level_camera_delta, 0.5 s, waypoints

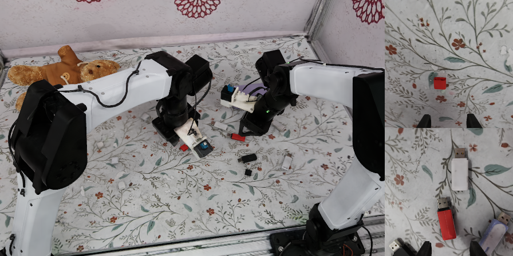R 149 638 453, -34 93 11, 44 6 90, 36. L -34 617 405, 3 100 4, -77 5 -63, 37. Camera 691, 0 82 58, 100 0 0

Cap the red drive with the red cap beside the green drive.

R508487494512474515501 L513508514497500503501
